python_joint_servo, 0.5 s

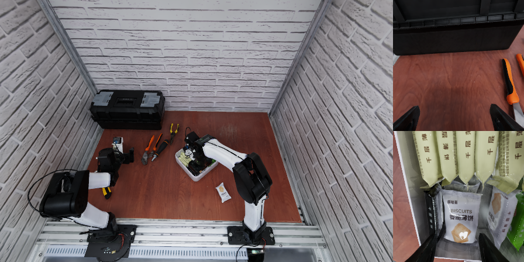R joints 38 108 82 -59 -3 -5, 286 -75 65, 2 8 -100, 68 -73 -5, 51. L joints 7 90 24 41 3 8, 394 336 74, 90 4 -43, 0 -100 -9, 89. Camera -114 -57 900, 61 0 -79, 1 -100 1
right.servo_j([0.665, 1.890, 1.424, -1.026, -0.046, -0.095])
right.gripper.move(0.051)
left.servo_j([0.117, 1.574, 0.426, 0.712, 0.052, 0.137])
left.gripper.move(0.089)

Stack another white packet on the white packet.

right.servo_j([0.665, 1.891, 1.424, -0.963, -0.008, -0.068])
right.gripper.move(0.052)
